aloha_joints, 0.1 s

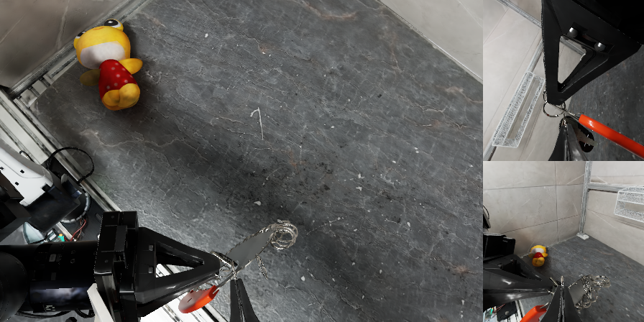R joints 78 49 58 -18 22 4, 126 -19 387, 55 82 -14, 83 -56 -1, 1. L joints -93 52 55 -15 -50 49, 119 23 365, 73 -66 -15, -45 -31 -83, 2. Camera 145 -2 750, 19 18 -97, 70 -71 0
[-1.624, 0.900, 0.958, -0.264, -0.880, 0.853, 0.02, 1.362, 0.854, 1.015, -0.319, 0.380, 0.064, 0.01]

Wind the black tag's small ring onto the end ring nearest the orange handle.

[-1.621, 0.895, 0.959, -0.218, -0.887, 0.853, 0.00, 1.361, 0.852, 1.000, -0.337, 0.348, 0.059, 0.00]
